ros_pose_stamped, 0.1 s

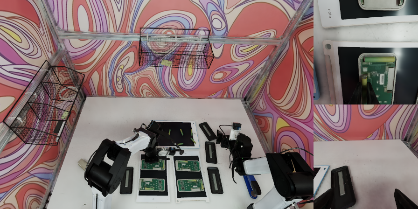R 413 -308 94, 94 -5 -33, -6 -100 -2, 91. L 296 84 26, -2 -24 -97, -100 3 1, 7. Camera -87 114 894, 66 -4 -75, -3 -100 3
right_pose: {position: {x: 0.4129, y: -0.3081, z: 0.0945}, orientation: {x: 0.814, y: -0.032, z: 0.580, w: 0.010}}
right_gripper: {position: 0.0906}
left_pose: {position: {x: 0.2962, y: 0.0836, z: 0.0262}, orientation: {x: 0.690, y: -0.713, z: 0.083, w: 0.092}}
left_gripper: {position: 0.0067}

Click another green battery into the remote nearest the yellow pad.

right_pose: {position: {x: 0.4130, y: -0.3081, z: 0.0946}, orientation: {x: 0.813, y: -0.032, z: 0.581, w: 0.010}}
left_pose: {position: {x: 0.2807, y: 0.0992, z: 0.0035}, orientation: {x: 0.698, y: -0.711, z: 0.032, w: 0.087}}
left_gripper: {position: 0.0000}
